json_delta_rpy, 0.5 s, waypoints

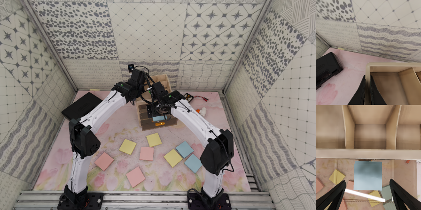R 382 -68 215, 48 11 -87, 22 -97 0, 93. L 531 80 273, 83 20 -52, 22 -97 -1, 9. Camera -114 -55 872, 64 0 -77, 0 -100 1

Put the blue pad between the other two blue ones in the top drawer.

{"right": {"position": {"x": -79.3, "y": -41.6, "z": 61.9}, "rotation": {"roll": -1.2, "pitch": 6.3, "yaw": 16.2}}, "left": {"position": {"x": -0.9, "y": -3.3, "z": 0.9}, "rotation": {"roll": 0.2, "pitch": 0.0, "yaw": -0.4}, "grip": 0.04}}
